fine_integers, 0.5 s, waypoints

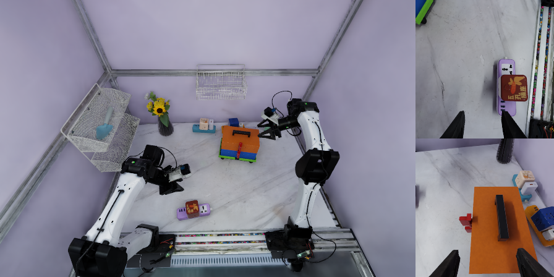R 438 -211 255, 16 82 -55, 98 -18 2, 64. L 187 172 195, 11 -58 -81, -98 -19 1, 40. Camera -128 63 874, 64 -1 -77, -2 -100 0
43797,-21118,25460,-17904,-15084,-9785,6428,18669,17233,19460,20466,-16931,6646,3998

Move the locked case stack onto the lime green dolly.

done
